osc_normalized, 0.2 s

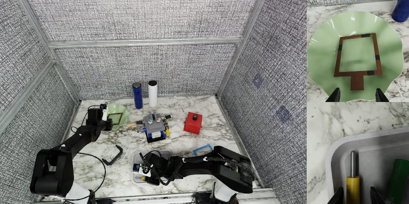R 128 37 33, 9 54 -84, 99 -16 0, 34. L 425 265 131, 71 -8 -70, -11 -99 0, 44. Camera -124 6 885, 68 -3 -73, -5 -100 -1

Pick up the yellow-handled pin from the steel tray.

[0.012, -0.007, -0.030, 0.000, 0.000, 0.000, 0.28, 0.000, 0.000, 0.000, 0.000, 0.000, 0.000, 0.04]
